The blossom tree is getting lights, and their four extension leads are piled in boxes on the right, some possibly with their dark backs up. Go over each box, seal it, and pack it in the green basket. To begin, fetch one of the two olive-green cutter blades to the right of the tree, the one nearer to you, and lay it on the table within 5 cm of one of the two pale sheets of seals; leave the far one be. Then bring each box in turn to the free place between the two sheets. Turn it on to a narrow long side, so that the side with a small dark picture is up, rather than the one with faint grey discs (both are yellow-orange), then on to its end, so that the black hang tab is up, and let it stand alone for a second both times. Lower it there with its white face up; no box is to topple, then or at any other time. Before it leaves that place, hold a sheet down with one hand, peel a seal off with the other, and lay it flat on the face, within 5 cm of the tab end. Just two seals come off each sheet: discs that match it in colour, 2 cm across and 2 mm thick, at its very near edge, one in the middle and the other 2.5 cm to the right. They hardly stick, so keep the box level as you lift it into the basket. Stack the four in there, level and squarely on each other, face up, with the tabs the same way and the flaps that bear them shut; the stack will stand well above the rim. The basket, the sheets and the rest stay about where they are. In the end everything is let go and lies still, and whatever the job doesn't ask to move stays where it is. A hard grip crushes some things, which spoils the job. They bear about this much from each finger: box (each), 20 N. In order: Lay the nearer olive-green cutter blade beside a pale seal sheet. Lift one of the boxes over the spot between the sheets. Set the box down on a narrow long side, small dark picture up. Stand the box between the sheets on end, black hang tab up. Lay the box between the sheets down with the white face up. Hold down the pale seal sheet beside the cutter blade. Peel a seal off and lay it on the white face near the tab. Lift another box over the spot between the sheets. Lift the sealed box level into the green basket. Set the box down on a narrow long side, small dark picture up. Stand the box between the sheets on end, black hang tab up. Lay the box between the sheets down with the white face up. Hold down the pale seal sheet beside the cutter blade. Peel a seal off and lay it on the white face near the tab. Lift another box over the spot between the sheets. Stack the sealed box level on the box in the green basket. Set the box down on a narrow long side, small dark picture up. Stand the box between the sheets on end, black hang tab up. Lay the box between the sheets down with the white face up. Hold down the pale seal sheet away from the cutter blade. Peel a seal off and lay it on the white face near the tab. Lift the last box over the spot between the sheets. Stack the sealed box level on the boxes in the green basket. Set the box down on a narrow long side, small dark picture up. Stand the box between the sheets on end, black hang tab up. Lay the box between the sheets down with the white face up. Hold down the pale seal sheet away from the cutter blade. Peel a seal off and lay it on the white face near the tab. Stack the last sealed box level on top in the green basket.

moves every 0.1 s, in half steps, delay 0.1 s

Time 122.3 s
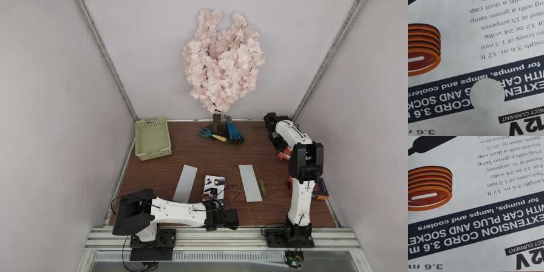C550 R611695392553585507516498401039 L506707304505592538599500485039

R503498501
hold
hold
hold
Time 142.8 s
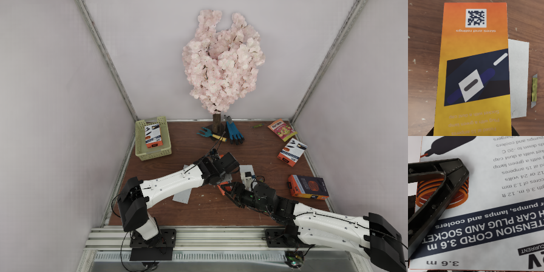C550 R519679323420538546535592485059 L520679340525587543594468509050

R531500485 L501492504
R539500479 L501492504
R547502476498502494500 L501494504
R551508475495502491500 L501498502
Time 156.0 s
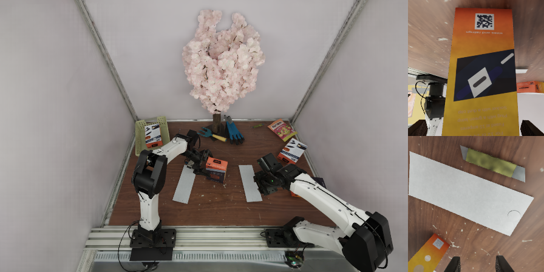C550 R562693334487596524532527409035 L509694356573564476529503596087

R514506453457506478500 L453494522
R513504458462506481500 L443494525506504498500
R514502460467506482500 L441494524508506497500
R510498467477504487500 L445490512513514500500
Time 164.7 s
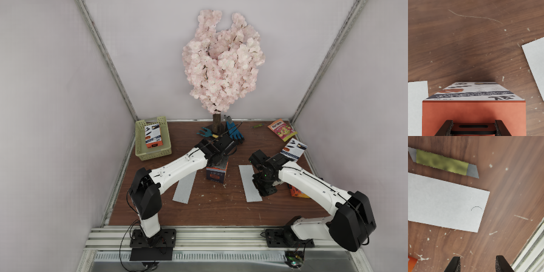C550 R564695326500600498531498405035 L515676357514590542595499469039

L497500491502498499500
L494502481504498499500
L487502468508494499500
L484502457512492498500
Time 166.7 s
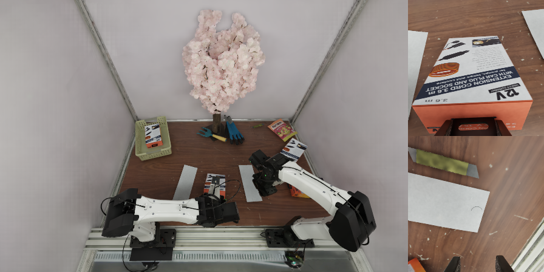C550 R564695326500600498531498405035 L509690318512574567598501482039

L488568458496492499500
L494560464497492497500
L498542475498492494500
L501532483498492494500
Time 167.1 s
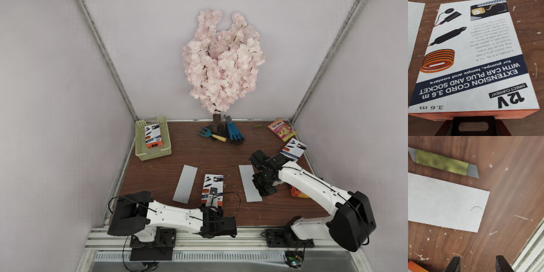C550 R564695326500600498531498405035 L506702311509575565599503483039

L502528487500494494500
L500528487
L501522489
L501516491
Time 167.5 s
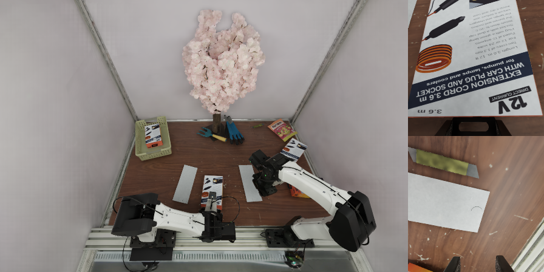C550 R564695326500600498531498405035 L506707309509576565599501485039

L502512493
L502514493
L503510495
L501508496
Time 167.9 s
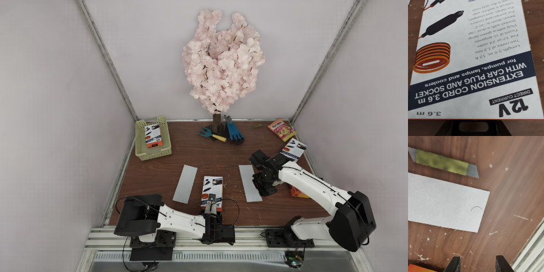C550 R564695326500600498531498405035 L506710308510576565599500485039

L501508496
L501506496
L501506497
L499504498
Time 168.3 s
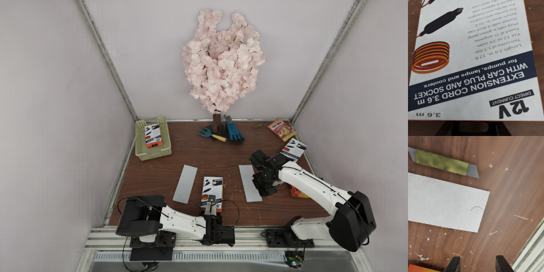C550 R564695326500600498531498405035 L506711308510575565599500485039

L499504498
L497504499
L497504499
L497504499501498502522
L497504499499498503522
L499500498499500503512
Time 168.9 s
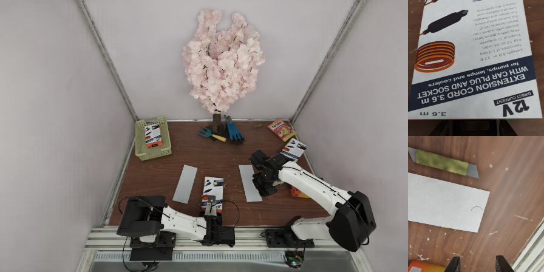C550 R564695326500600498531498405035 L506712307510575565599499486053

L500494500
L501492502
L501492502
L503492501
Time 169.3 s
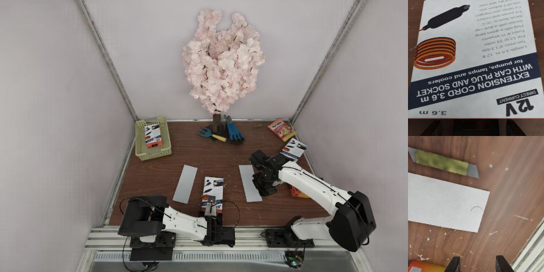C550 R564695326500600498531498405035 L505713307509576565599500486059

L503492501
L504492501
L506492500
L507492502
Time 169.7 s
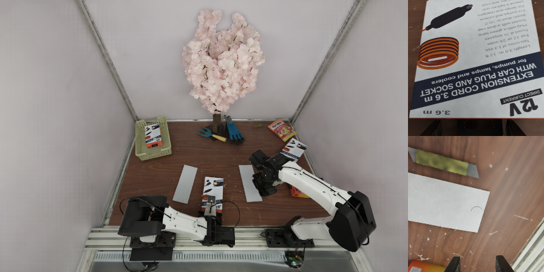C550 R564695326500600498531498405035 L505713307508576565599501486059

L506494500
L504496501
L503496501
hold
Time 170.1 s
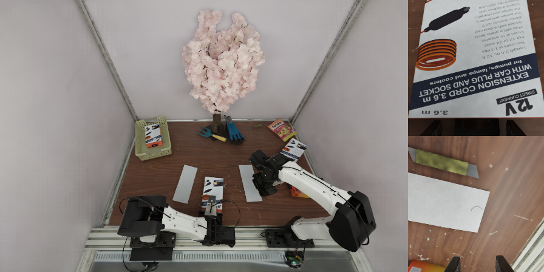C550 R564695326500600498531498405035 L505712307509576565599501486059

hold
hold
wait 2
L501488496
L501476489
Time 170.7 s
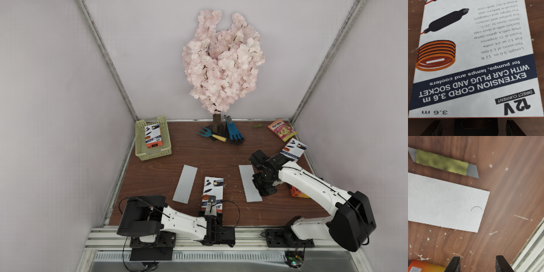C550 R564695326500600498531498405035 L506712307509576565599500486059

L499454484
L494438477
L496434482494498502500
L496436489490496501500
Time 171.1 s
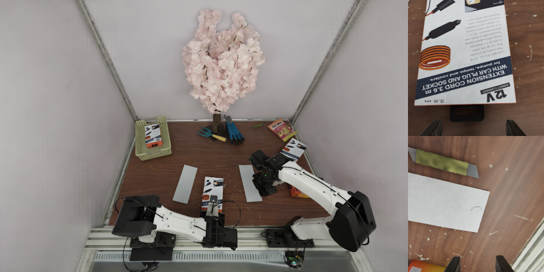C550 R564695326500600498531498405035 L508704304512576564599497484059

L506448500475496502460
L515460508465498501460
L528468516455500498465
L539474515449506498485
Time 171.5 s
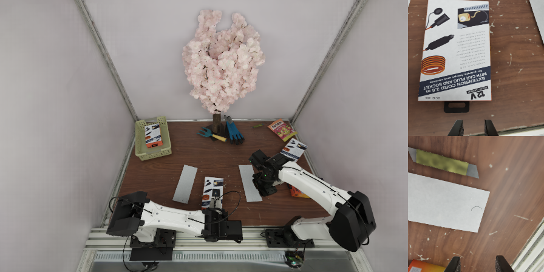C550 R564695326500600498531498405035 L512693306514581556599491488016

R500512500 L549484513447512492494
R498524501 L556492515448516488500
R497546499 L561510520451520485500
R496560499 L569518523455524479500
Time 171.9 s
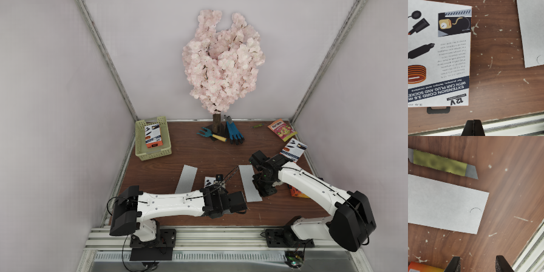C550 R564696326501600498531498405035 L519687312521591537598481491002

R492572503 L576518532463528470500
R487574506 L580510539468530462500
R484566509 L582504549475530456500
R485554511508500504500 L582500555480532452500
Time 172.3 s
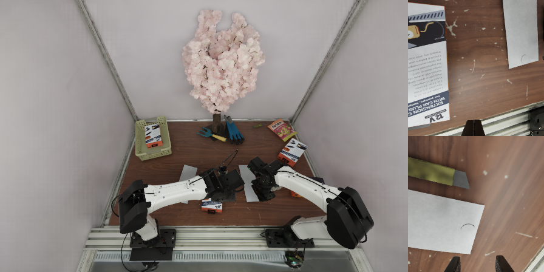C550 R565707324502600496531495405035 L526689320534592518594468488002

R485534513508500504500 L578498563489532449500
R487522511505502503500 L573496566495534447500
R489512510 L564498565499534448500
R493510504 L556506561502534449500
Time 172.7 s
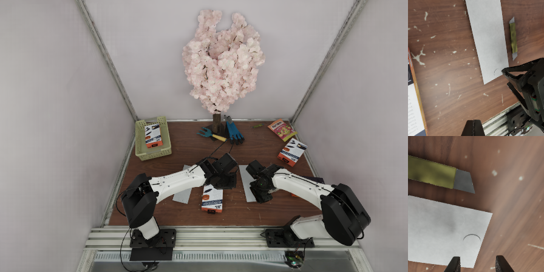C550 R564712325501600498531498405035 L533688332554584509583448482002

R496508501 L554524543503536457500
R497506499 L558536527503538463500
R497506499 L566550503502540474500
R499506498 L570560489500540481500
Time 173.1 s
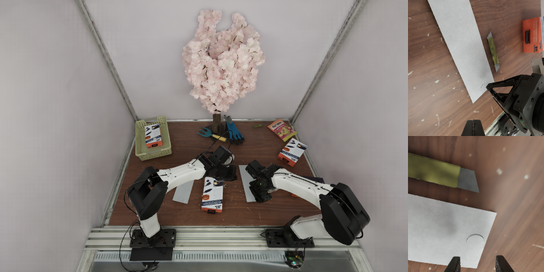C550 R563712325500600499531499405035 L539691340568573502571435472002

R499506498 L573562484501538485500
R499504498 L573552486501534485500
L563530486503528484500
L553526487503524484500
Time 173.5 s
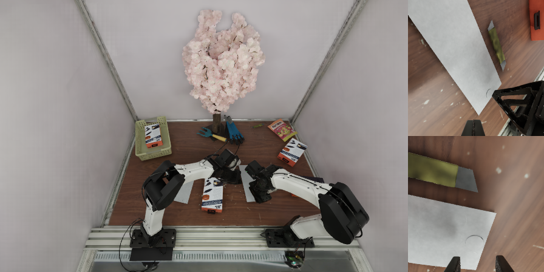C550 R563713325500600498530498405035 L546703339568572491565434463002

L545526489502520487500
L542532492500518487500
L539534489499516490500
L528524489499514490500
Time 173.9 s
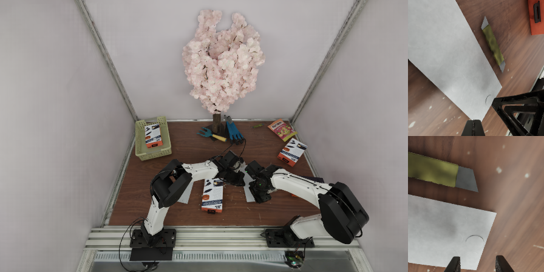C550 R563713325501600498530498405035 L550707338569571486561433458002

L527518491499512490500
L527514493499512490500
L527520493499510490500
L524524490497510491500
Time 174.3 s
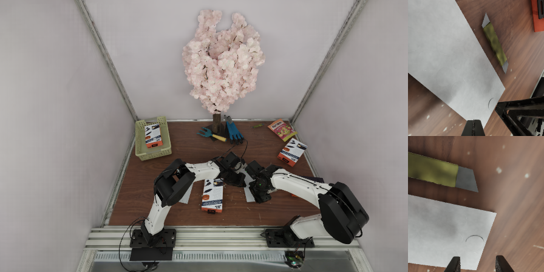C550 R563713325501600498530498405035 L552709338569571485559433456002

L523526488497510492500
L522524489497510492500
L520520491497510492500
L518514492497508491500
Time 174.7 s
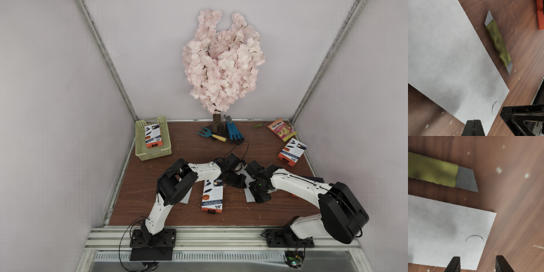C550 R563713325501600498530498405035 L553712338569571483559433455002

L519508494499508490500
L516508492497506491500
L516508492497506492500
L514510491497506492500
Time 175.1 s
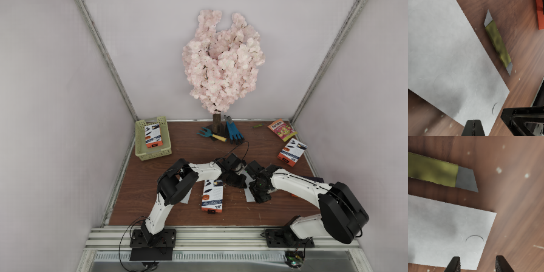C550 R563713325501600498530498405035 L553712338569570483558432454002

L512510492498506494500
L509504495498504494500
L505500496
hold
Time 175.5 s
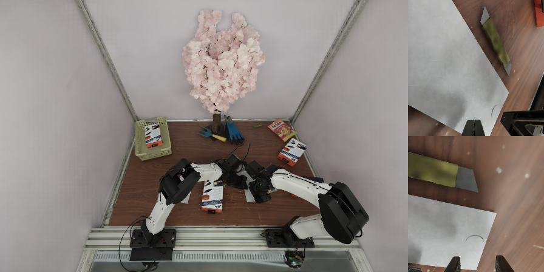C550 R563713325501600498530498405035 L555713337571568481555430454002

hold
L497504499
L496504499
L496504499
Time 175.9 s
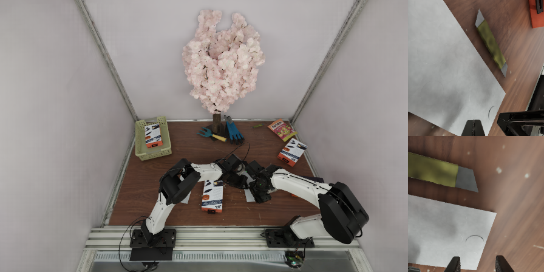C550 R563713325501600498530498405035 L556713337572567481553429454002

L497504499
L496504499
L496504499
L497504499
L497504499
L497504499
L497504499
L497504499
L497504499
L497504499
L496504499
L497504499
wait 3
R501504502
R499510503 L500502500
R497516505 L500504500
R496520508 L500506500
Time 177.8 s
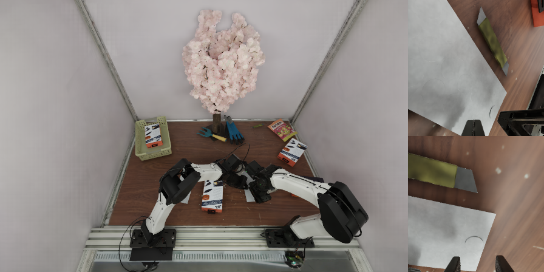C550 R563714325501600498530497405035 L555713337571567480554430454001

R496520508 L498508501
R496518508 L498512501
R497512505 L499514503501500502500
R497510505 L501516504501500502500
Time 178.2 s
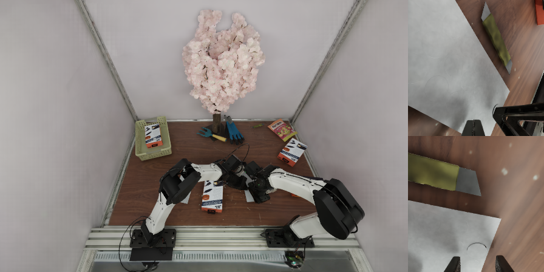C550 R563716325501600497530497405035 L555715336570568480555430454001

R499508503 L501516504501500502500
R500508500 L501516504501500502500
R500508500 L501512504
R502510499 L501516504
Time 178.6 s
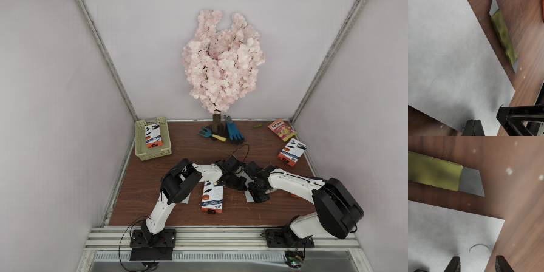C550 R562717326501600498530498405035 L554716336570568479555430455001

R500510500 L499520504499500504500
R500512500 L499520503499500504505
R500514500 L497520503500500506505
R500514500 L497520503500498506500
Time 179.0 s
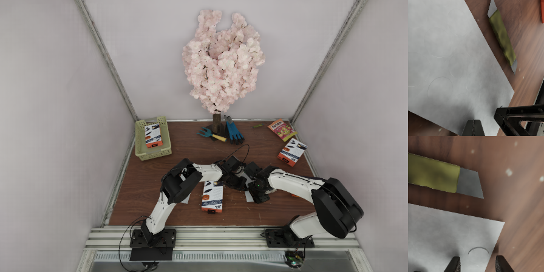C550 R563717326501600498530497405035 L555716336570568479555429455001

R500514500 L495520504500498506500
R499510503 L495520504500498506500
R499508503 L495520504500498506500
R499506503 L494520502500500506500
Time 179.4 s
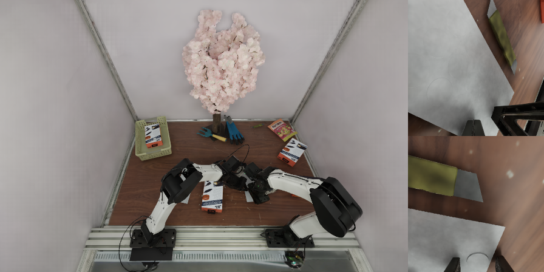C550 R563719325501600498530497405035 L555717336571568479554429455001

R499506503 L492518501500498506500
R499506503 L492518501500498506500
R499506503 L492518501500498506500
R499504503 L492518501500498506500
R499504503 L492516501500498506500
R501504502503500501480 L492518501500498506500
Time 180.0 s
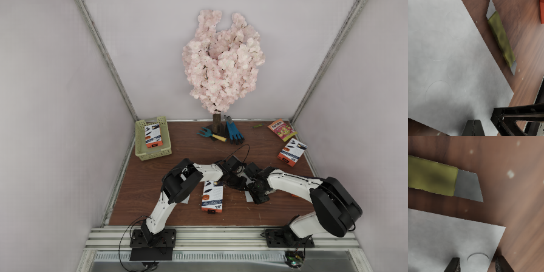C550 R563719325501600498530497405035 L555717336571567478554429455001

R501504502503500501480 L492516501500498506500
R503504495498500501489 L492516501500498506500
R503504495 L492516501500498506500
R503504495 L492516501500498506500
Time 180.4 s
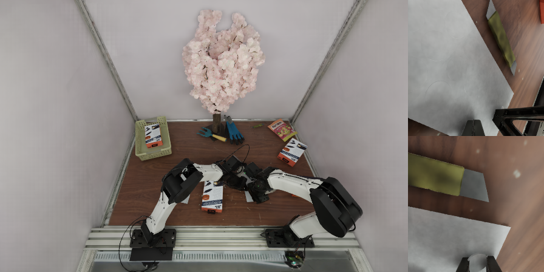C550 R562719326501600499530499405018 L555717336571567478554429455001

R503504495 L492518501500498506500
R503504495 L492516501500498506500
R503504495 L492516501500498506500
R503504495 L492516501500498506500
R503504495 L492516501500498506500
R503500495 L492518501500498506500
R503498495 L492516501500498506500
R503490495 L492516501500498506500
R503482495 L492516501500498506500
R503470495 L492518501500498506500
R503458495 L492516501500498506500
R499446498 L492516501500498506500
R498442501 L490516501500498506500
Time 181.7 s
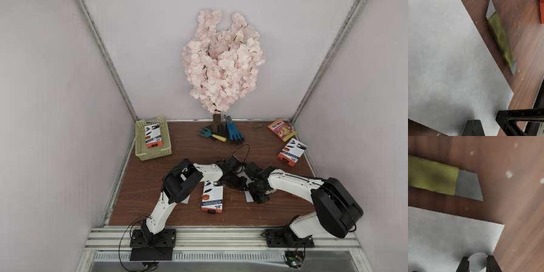C550 R563717326501600498530498405018 L555717336571567478554429455001

R499450498 L492514501500498506500
R503460495 L492510501
R503470495 L494500502501498504500
R501474497 L497488503502498499500
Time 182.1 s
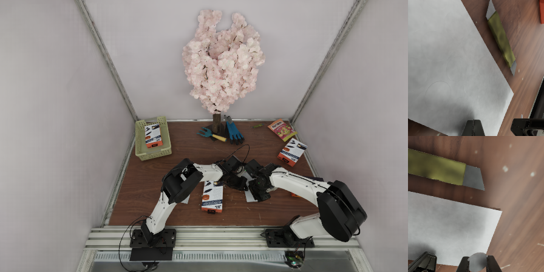C550 R563713326501600498530498405018 L555717336571567478554429455001

R500476500 L499478503503498497500
R498476501 L501470504
R498476501 L503464503504498494500
R497476503 L504458505504498492500
